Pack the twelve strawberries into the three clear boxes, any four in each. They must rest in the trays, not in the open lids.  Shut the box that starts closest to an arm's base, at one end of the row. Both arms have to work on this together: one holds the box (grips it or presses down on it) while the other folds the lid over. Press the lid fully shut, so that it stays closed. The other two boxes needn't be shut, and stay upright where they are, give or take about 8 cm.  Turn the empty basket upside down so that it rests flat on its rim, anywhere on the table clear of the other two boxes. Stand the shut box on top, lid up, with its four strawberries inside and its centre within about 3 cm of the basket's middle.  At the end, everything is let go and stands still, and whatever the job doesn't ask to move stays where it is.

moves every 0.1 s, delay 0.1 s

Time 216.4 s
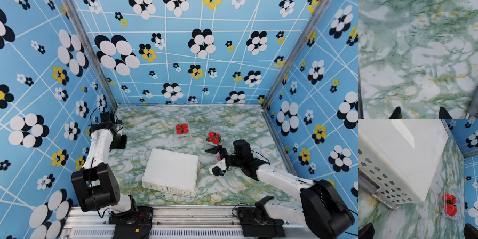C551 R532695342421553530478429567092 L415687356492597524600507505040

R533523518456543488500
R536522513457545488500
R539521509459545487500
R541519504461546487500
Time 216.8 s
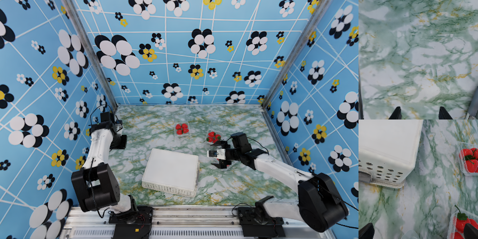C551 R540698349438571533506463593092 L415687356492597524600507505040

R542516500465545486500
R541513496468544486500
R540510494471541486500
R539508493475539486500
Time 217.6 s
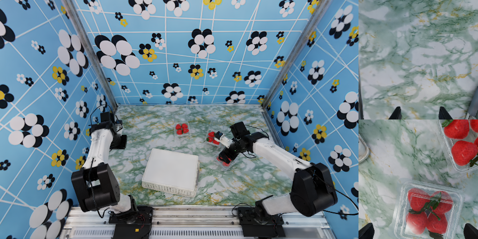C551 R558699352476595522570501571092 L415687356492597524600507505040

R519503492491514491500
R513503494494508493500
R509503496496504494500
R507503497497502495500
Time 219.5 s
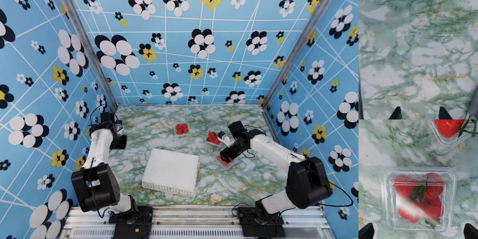C551 R563703351488598516581500559092 L415687356492597524600507505040

R498514502
R498515502
R498514502500502500500
R498513502
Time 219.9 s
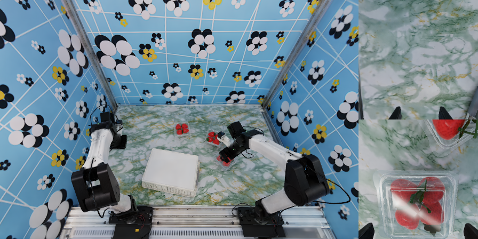C551 R563705352489598516582500558092 L415687356492597524600507505040

R498510501
R498508499
R499506499
R499506498
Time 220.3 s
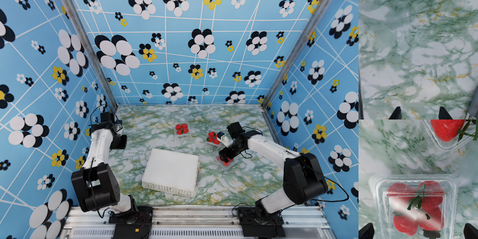C551 R563707353489598517582500557092 L415687356492597524600507505040

R499506497
R499506497
R499505498
R499503499
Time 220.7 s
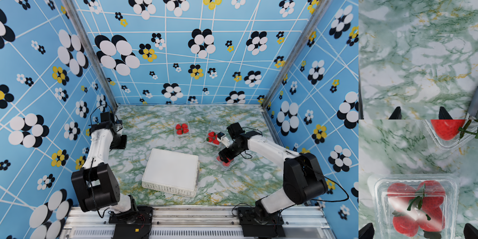C551 R563707353489598517582500557092 L415687356492597524600507505040

hold
hold
hold
hold
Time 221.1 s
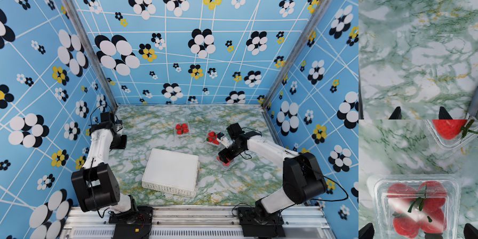C551 R562708353489598517583500556092 L415687356492597524600507505040

R499503500
R498505500500499500500
R498506500
R499506500
R499506501
R499506501
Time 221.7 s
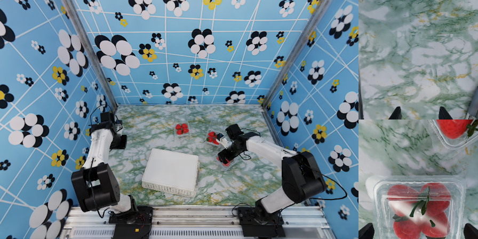C551 R562710352489598516582500557092 L415687356492597524600507505040

R499506501
R500504501
R500502501
hold
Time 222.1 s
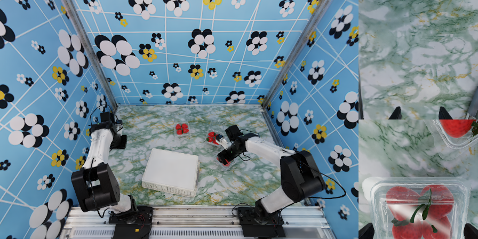C551 R562712352489598516582500557092 L415687356492597524600507505040

hold
R500500500500499500495
R500500500500499500495
R500500500500499500494
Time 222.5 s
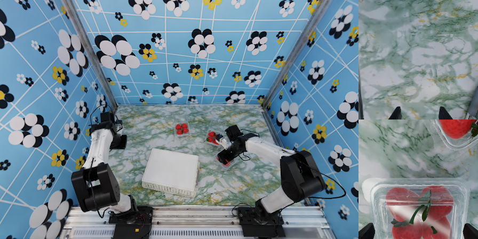C551 R562712352489598517582500557090 L415687356492597524600507505040

R500500500500500500494
R500500500500500500495
R500500500500500500495
R500500500500500500507
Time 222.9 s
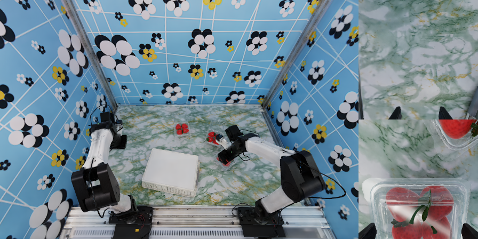C551 R562712352489598517582500557088 L415687356492597524600507505040

hold
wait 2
R500489500
R500478500
R500462500500499500500
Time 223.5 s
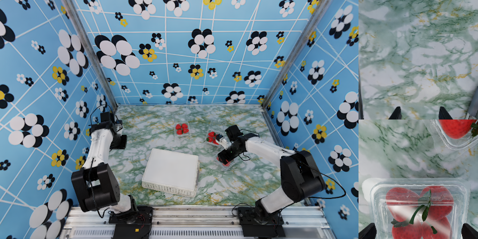C551 R562712352489598516582500557088 L415687356492597524600507505040

R498449502501498501500
R491441499502497501500
R485441493501496501500
R474449486499496500500
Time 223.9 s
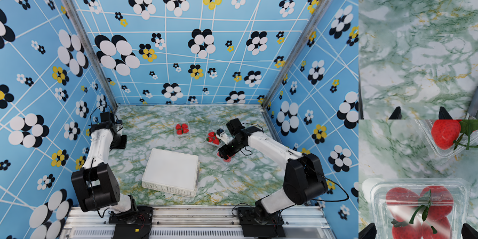C551 R560699354488598517581500558088 L415687356492597524600507505040

R467455482498497500500
R464466481
R464476482498501499500
R472487487498503499500
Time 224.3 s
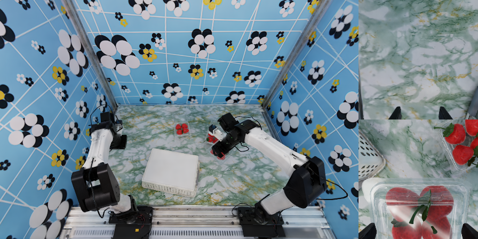C551 R549687351485597517577500564088 L415687356492597524600507505040

R471493489498503499500
R468494491499504499500
R467493493
R464492493501503501500
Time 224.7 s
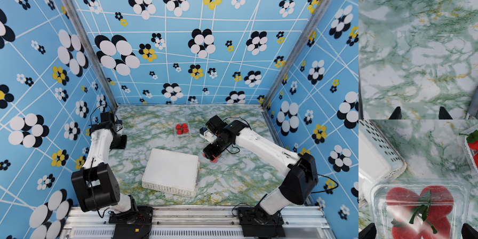C551 R536685346487598514575501566088 L415687356492597524600507505040

R464493494501503501500
R467492495
R464493494502502500500
R464493494
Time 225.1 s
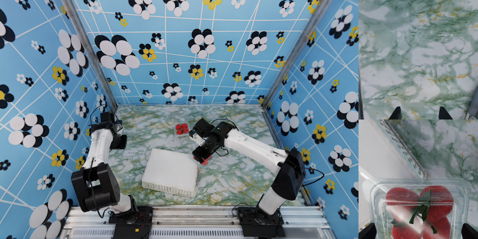C551 R523685343486598513574501567088 L415687356492597524600507505040

R466492494502502500500
R465493494
R465493494501502500500
R467493494
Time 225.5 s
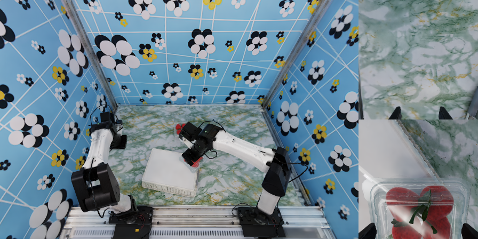C551 R511685340486598514573501568088 L415687356492597524600507505040

R465494493501501500500
R465494492
R467493493
R469494493501502500500
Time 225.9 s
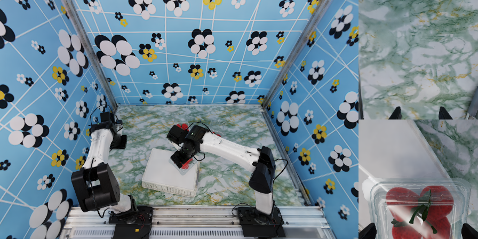C551 R497685337485598514572501570088 L415687356492597524600507505040

R474495494
R477496495500502499500
R484496496
R489499497
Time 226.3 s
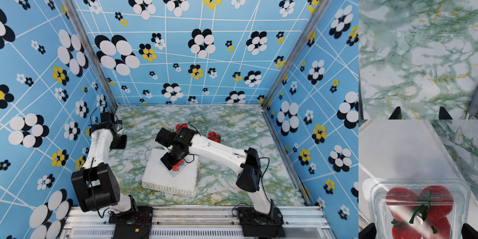C551 R488685335484598514571502570088 L415687356492597524600507505040

R492500498501501499500
R493500499
R495502500
R497503501
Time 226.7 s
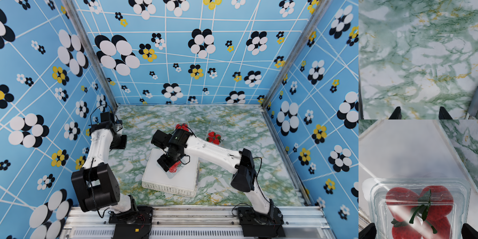C551 R484686333485598513571501570088 L415687356492597524600507505040

R498503502
R498506503
R499506502
R498504503
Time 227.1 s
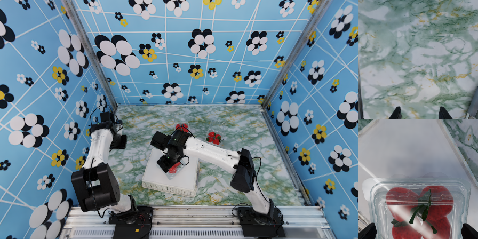C551 R484688333486598513571501570088 L415687356492597524600507505040

R498501502
R498497503
R498496503
R499496502
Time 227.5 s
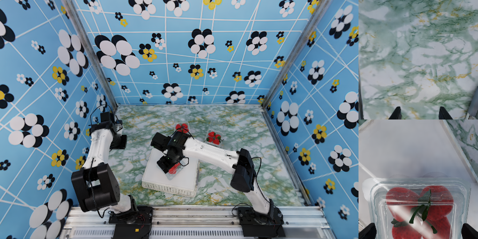C551 R484690333486598513571501570088 L415687356492597524600507505040

R499495502
R500495502
R500495502
R500495501
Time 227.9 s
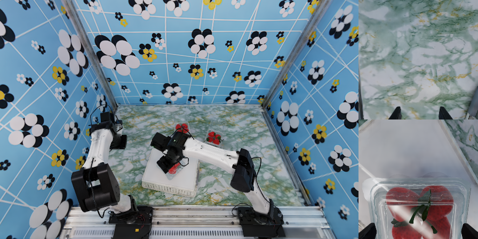C551 R484690334486598514572500570088 L415687356492597524600507505040

R500495500
R500495500
R500496500
R500496500
R500496500
R500496500500500500514
R500496500500500500506
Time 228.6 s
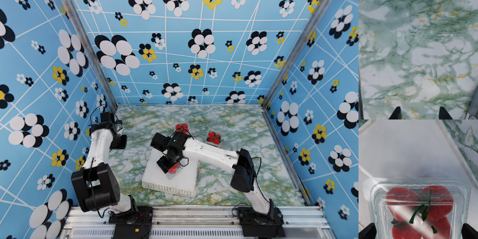C551 R484690334486598514572500570088 L415687356492597524600507505040

R500496500
R500496500
R500498500
hold
